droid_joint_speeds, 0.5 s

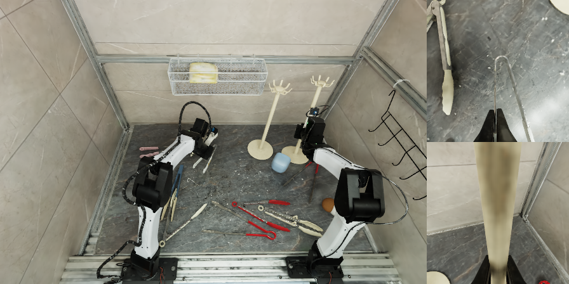R joints -2 106 73 11 16 2, 547 -371 203, 88 -31 -36, -31 -95 6, 18. L joints -21 121 99 -42 6 14, 472 99 92, 36 -27 -89, -60 -80 0, 3. Camera -115 85 886, 64 -2 -77, -1 -100 1

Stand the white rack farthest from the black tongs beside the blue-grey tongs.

[0.00, -0.08, 0.04, 0.10, 0.02, 0.00, 1.00, 0.00, 0.00, 0.00, 0.00, 0.00, 0.00, 1.00]
